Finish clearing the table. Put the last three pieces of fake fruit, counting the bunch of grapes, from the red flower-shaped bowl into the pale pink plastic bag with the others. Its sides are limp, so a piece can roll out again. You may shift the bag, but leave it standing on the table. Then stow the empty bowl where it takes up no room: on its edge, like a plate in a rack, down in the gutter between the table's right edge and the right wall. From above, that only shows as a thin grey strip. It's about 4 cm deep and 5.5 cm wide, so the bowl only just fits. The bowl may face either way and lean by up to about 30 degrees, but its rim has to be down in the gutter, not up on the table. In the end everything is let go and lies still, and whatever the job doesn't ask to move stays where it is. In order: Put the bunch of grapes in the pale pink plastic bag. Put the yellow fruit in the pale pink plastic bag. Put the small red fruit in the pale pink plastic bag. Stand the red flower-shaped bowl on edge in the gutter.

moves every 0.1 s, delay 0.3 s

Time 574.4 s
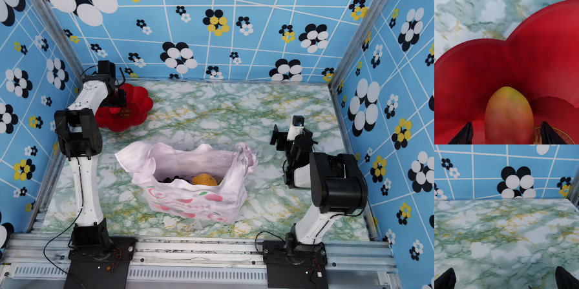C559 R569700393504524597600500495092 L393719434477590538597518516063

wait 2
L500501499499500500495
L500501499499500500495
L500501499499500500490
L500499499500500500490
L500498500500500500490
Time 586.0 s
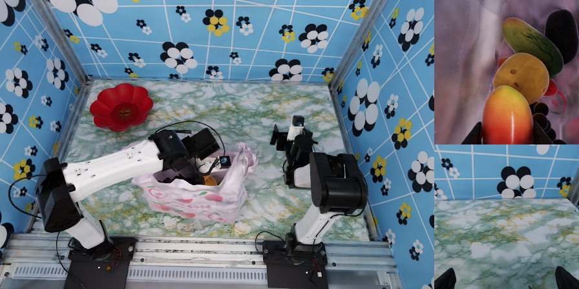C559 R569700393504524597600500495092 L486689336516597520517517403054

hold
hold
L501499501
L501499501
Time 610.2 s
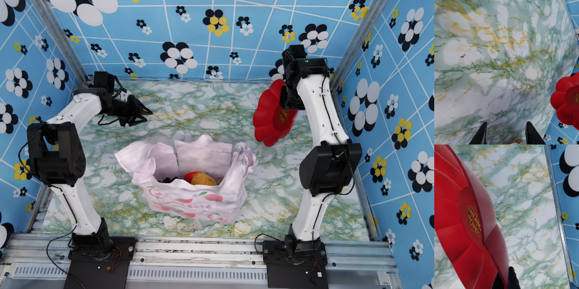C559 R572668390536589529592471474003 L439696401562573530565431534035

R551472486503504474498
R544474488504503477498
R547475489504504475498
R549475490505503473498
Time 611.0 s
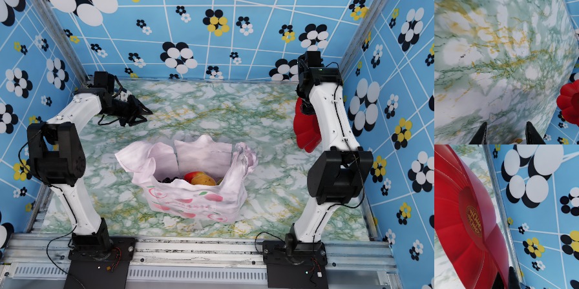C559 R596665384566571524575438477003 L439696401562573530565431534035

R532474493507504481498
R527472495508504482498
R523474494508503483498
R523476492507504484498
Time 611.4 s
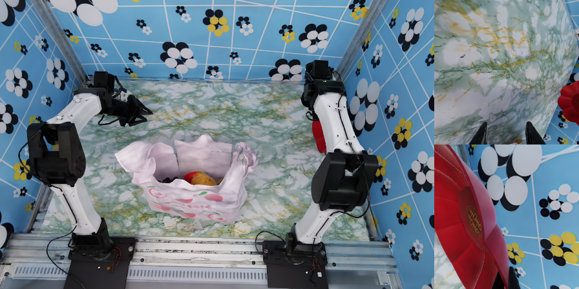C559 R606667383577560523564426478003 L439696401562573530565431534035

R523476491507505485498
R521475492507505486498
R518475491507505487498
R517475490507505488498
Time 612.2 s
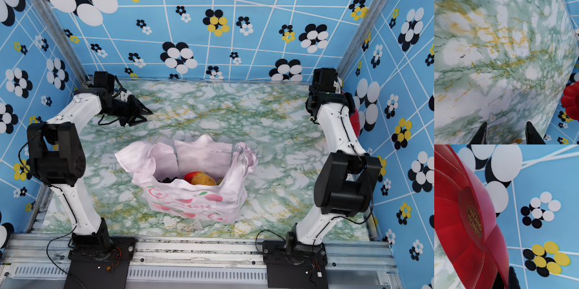C559 R613667384584547525552417480003 L439696401562573530565431534035

R507475490508506493498
R507476489507506494498
R507477488507506494498
R506480490506505495498
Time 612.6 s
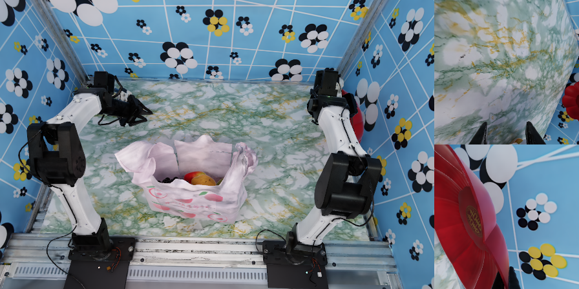C559 R615667384586545526550416480003 L439696401562573530565431534035

R505486492505504496498
R503495496502503498498
R501502499
R500504501
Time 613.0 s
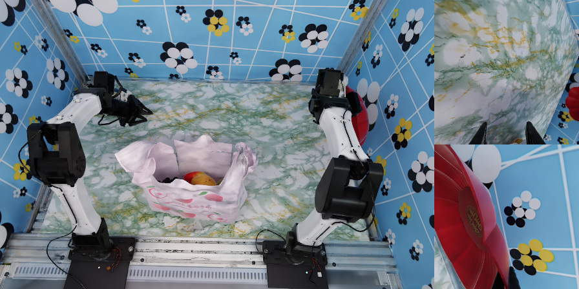C559 R616660382589539525545415473003 L439696401562573530565431534035

R499505501
R499505501
R499505501
R499505501
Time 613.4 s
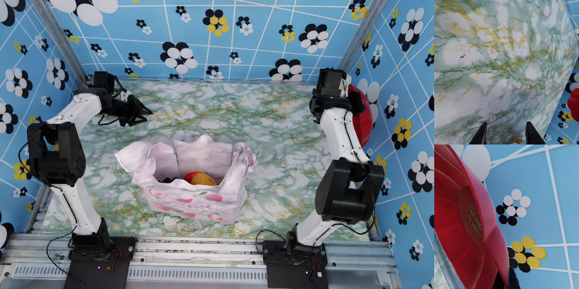C559 R617659381590538524543414472003 L439696401562573530565431534035

R499505501
R499504502
R499504502
R500503502
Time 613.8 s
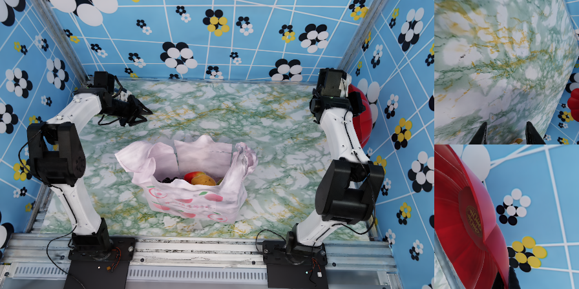C559 R617660381590538524544415471003 L439696401562573530565431534035

R500502502
hold
hold
hold
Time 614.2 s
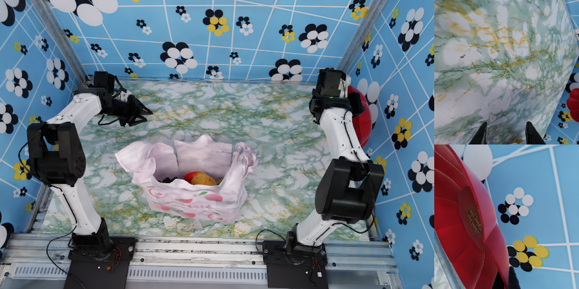C559 R617661381589538523544414473003 L439696401562573530565431534035

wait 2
R507510501501500502498
R515521501502501504498
R521529501502501507498
R522534501501501509498
R518531503502499510498
R514526505503498510498
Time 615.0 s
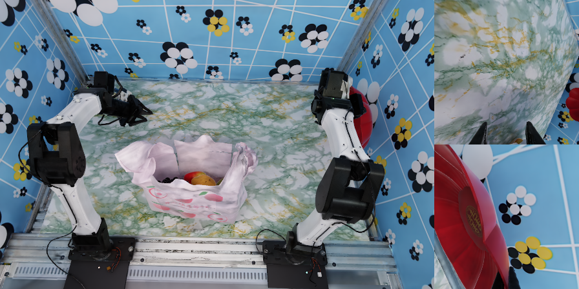C559 R621665380589541521545416471003 L439696401562573530565431534035

R508518505503498508498
R507516505503498508498
R506514505503498507498
R507512504503499507498
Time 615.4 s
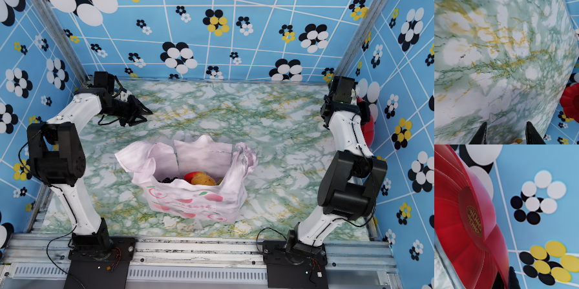C559 R627672380585548520552420471003 L439696401562573530565431534035

R505509504503499505498
R504507504503499505498
R504505504503499505498
R505505504503499505498
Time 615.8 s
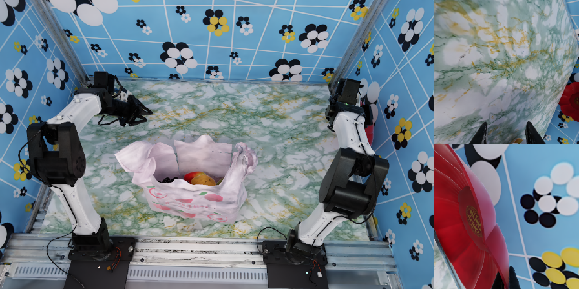C559 R629677379582553520557423471003 L439697401562573530565431534035

R506505504503499505498
R505504504503499504498
R503501505503499503498
R501498505503499502498
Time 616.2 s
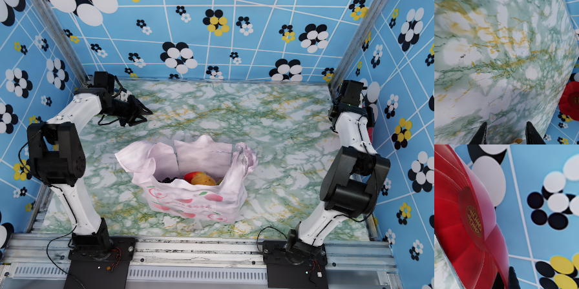C559 R631679379580557520560425471003 L439697401562573530565431534035

R500497505503499502498
R500496505503499501498
R500496505503499501498
R500497505503499501498
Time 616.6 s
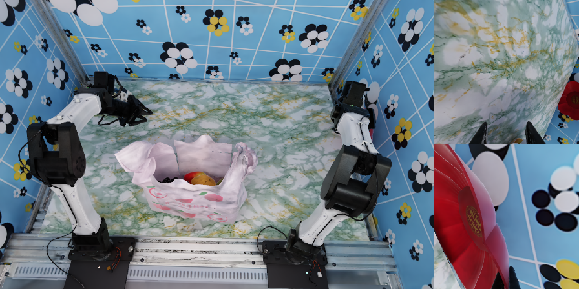C559 R632680379579558520561427471003 L439697401562573530565431534035

R500497505503499501498
R500498504
R500498502
hold
hold
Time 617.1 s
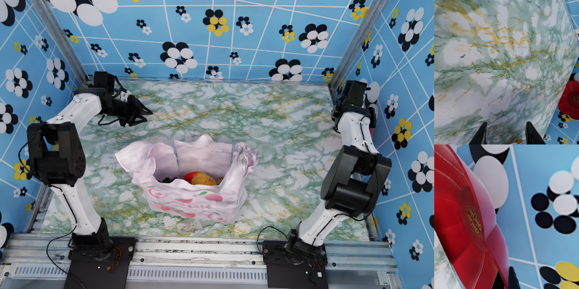C559 R632680380578558522562428470003 L439697401562573530565431534035

hold
hold
R500499500500501500530
R500499500500501500530
R500500499499501500520
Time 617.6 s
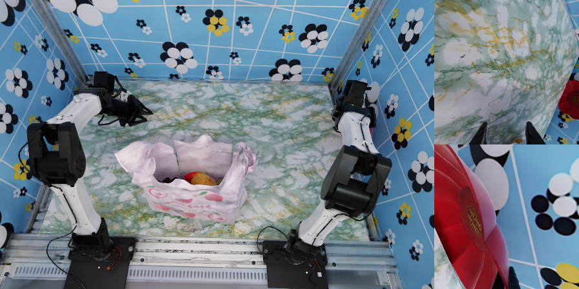C559 R632680381578559523563428470003 L439697401562573530565431534035

R500504497
R499506496497500500500
R499506496497500500500
R486496492497500500500
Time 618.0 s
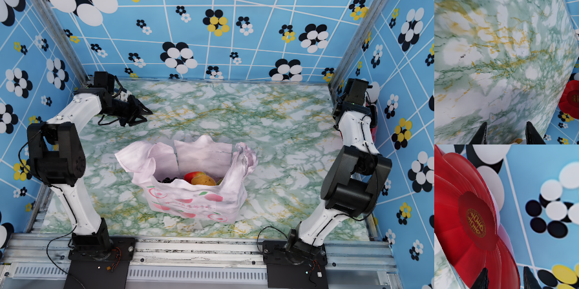C559 R632678382578557524562429467031 L439697401562573530565431534035

R472487488497500500500
R463480485
R462473485
R469470484
R482475485501503499500
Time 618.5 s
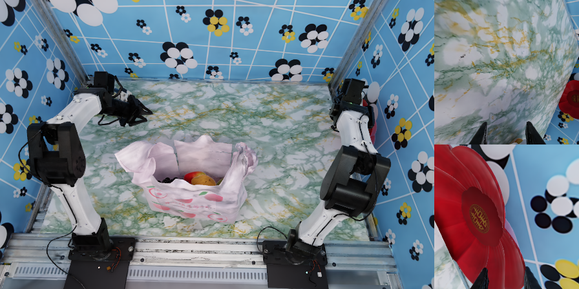C559 R626678381578559522563428471031 L439697401562573530565431534035

R486480486501503499500
R487483487
R485483488
R486481490
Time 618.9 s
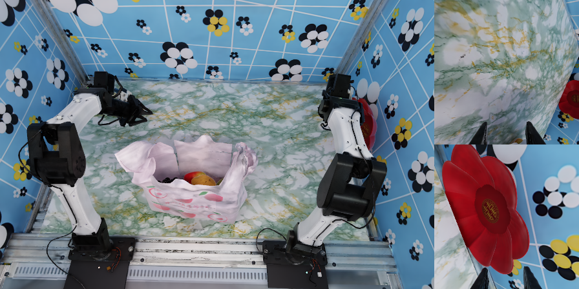C559 R618673379577559522563428471031 L439697401562573530565431534035

R489480490502501498500
R490480491502501498500
R491481491
R491481491
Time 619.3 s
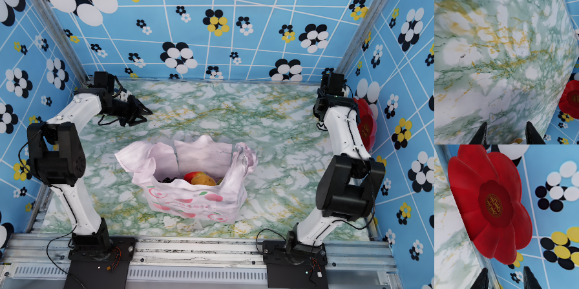C559 R614672378577560522563428471031 L439697401562573530565431534035

R492482491
R494483491502501499500
R497484492503501499500
R498485492503501499500
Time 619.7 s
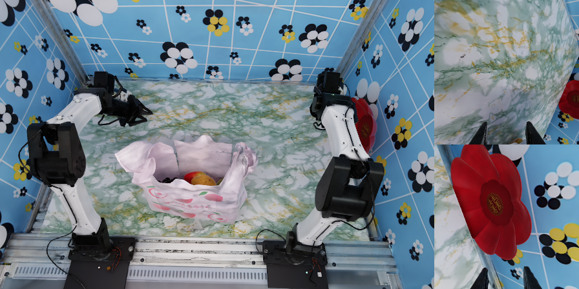C559 R611671378577560521563428472031 L439697401562573530565431534035

R499486493
R499487493
R499487493
R499488494
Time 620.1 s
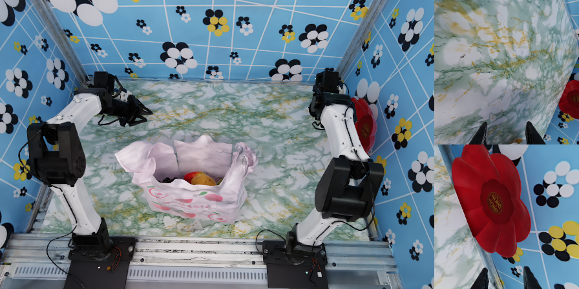C559 R611670377577560521563428471031 L439697401562573530565431534035

R499493497
R499498499
hold
hold
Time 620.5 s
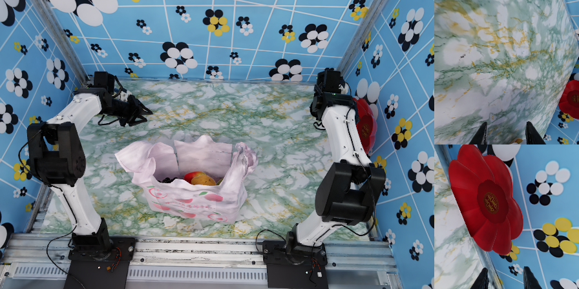C559 R610667376578558522562428469031 L439697401562573530565431534035

hold
hold
hold
hold
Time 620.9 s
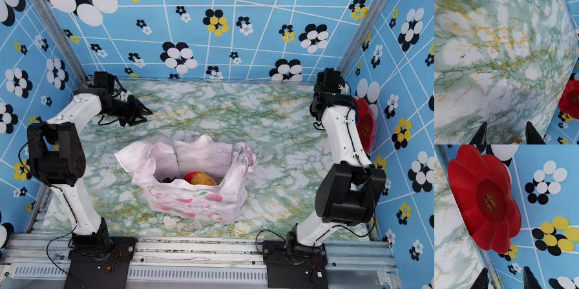C559 R610667375578558522562428469031 L439697401562573530565431534035

hold
hold
hold
hold
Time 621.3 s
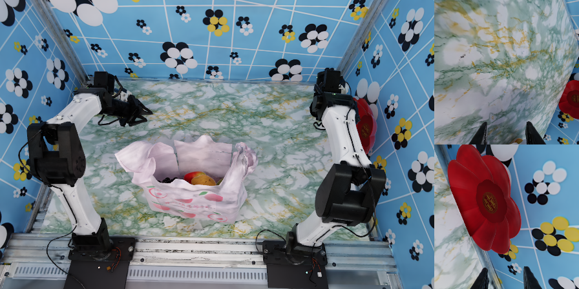C559 R610667376578558522562428469031 L439697401562573530565431534035

hold
hold
hold
hold
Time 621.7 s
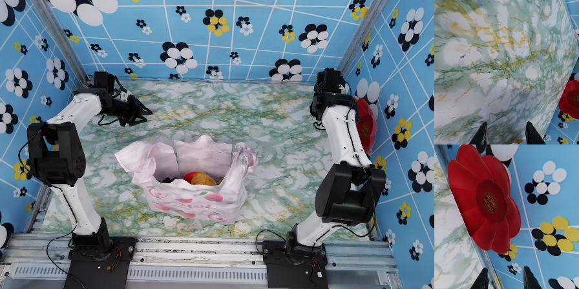C559 R610667376578558522562428469031 L439697401562573530565431534035

done
